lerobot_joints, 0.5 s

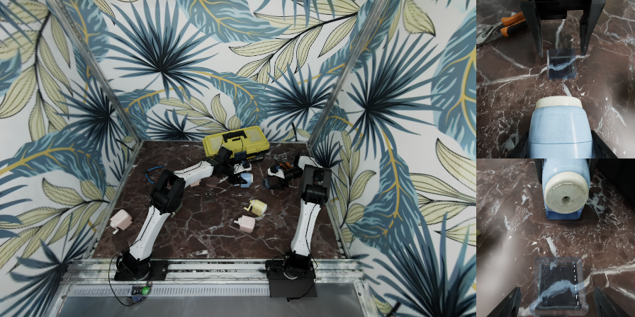R joints -14 137 100 -69 -49 -112, 414 -270 36, 0 78 -62, 100 1 1, 73. L joints -35 141 111 -22 40 40, 423 -127 65, 0 -79 -61, -100 0 -1, 55. Camera -99 -65 896, 62 -2 -79, -1 -100 2
{"right_j1.pos": -13.6, "right_j2.pos": 137.1, "right_j3.pos": 100.3, "right_j4.pos": -69.5, "right_j5.pos": -49.2, "right_j6.pos": -112.3, "right_grip.pos": 78, "left_j1.pos": -35.4, "left_j2.pos": 141.2, "left_j3.pos": 111.3, "left_j4.pos": -21.7, "left_j5.pos": 39.6, "left_j6.pos": 40.2, "left_grip.pos": 59}

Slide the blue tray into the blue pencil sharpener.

{"right_j1.pos": -13.1, "right_j2.pos": 138.6, "right_j3.pos": 99.9, "right_j4.pos": -67.4, "right_j5.pos": -49.5, "right_j6.pos": -111.6, "right_grip.pos": 78, "left_j1.pos": -35.5, "left_j2.pos": 141.6, "left_j3.pos": 112.3, "left_j4.pos": -23.4, "left_j5.pos": 39.3, "left_j6.pos": 40.1, "left_grip.pos": 52}
